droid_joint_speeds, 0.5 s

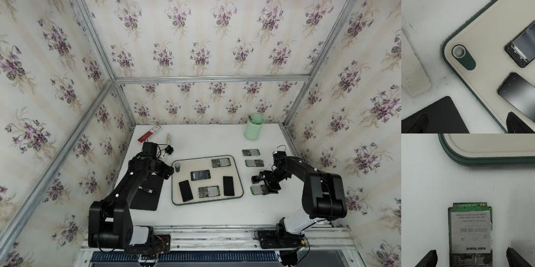R joints -9 93 51 -53 -21 -105, 239 -277 37, -3 37 -93, 100 9 1, 68. L joints -4 81 57 -41 15 28, 322 236 128, 40 -28 -87, -58 -81 0, 78. Camera -123 60 899, 67 -2 -75, -4 -100 -1

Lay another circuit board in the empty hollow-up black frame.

[0.00, 0.04, -0.04, 0.09, 0.00, 0.00, 0.26, 0.00, 0.00, 0.00, 0.00, 0.00, 0.00, 0.14]
